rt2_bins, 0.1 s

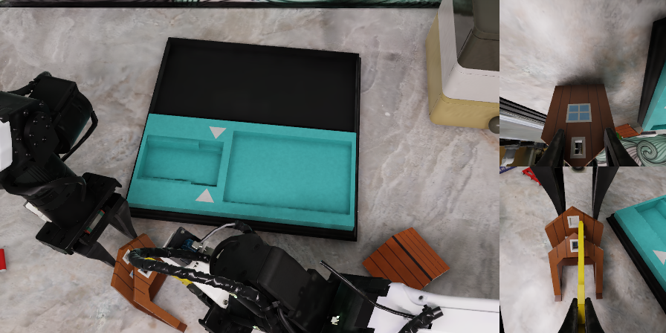R 173 60 91, 35 67 -65, 89 -46 0, 6. L 224 166 88, -20 -42 -89, 89 -45 1, 36. Camera -24 -11 731, 50 1 -87, 1 -100 -1

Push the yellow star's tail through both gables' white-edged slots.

0 128 128 128 125 130 130 255 128 128 128 128 128 128 157
